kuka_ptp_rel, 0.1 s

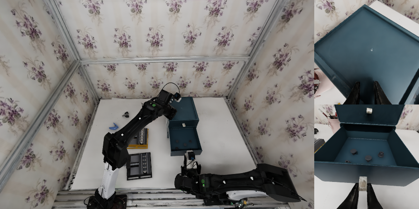R joints 79 69 22 -18 66 60, 184 -136 105, 94 2 -35, 3 -100 3, 12. L joints -40 122 122 -46 7 7, 423 -79 226, 45 -52 -72, -76 -65 -1, 20. Camera -114 34 904, 66 -2 -75, -5 -100 -2

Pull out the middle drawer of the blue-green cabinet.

R: PTP_REL {A1 0.56, A2 0.43, A3 0.44, A4 -1.43, A5 0.05, A6 1.50}
R: GRIP(0.0)
L: PTP_REL {A1 0.01, A2 -0.05, A3 -0.07, A4 0.05, A5 0.00, A6 0.01}
